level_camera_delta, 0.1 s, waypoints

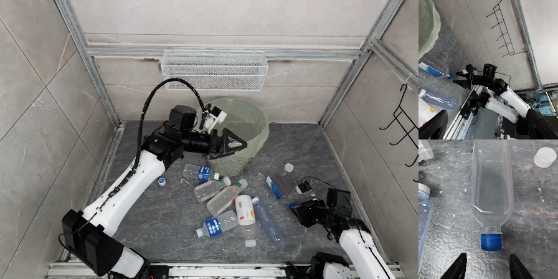R 361 808 340, -26 78 57, 91 0 41, 49. L 85 499 392, 96 26 4, 26 -87 -42, 89. Camera 874, 1 76 65, 100 -1 0

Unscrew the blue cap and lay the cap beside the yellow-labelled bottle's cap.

R500514514502504500499 L500500500500499500501
